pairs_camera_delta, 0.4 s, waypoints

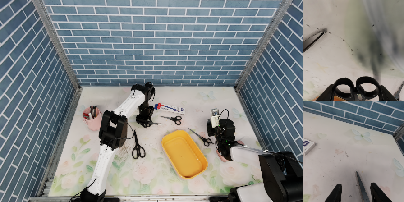R 341 108 932, 5 -43 90, 96 -22 -16, 38. L -25 121 977, 13 70 70, 33 -70 63, 59. Camera 887, 2 -64 -77

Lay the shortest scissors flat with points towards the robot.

R: position x=-66 y=-2 z=+31 rotation rx=-25.7 ry=+0.5 rz=-20.6 grip=-1 | L: position x=-50 y=+26 z=-91 rotation rx=+3.4 ry=+18.8 rz=+23.2 grip=-6
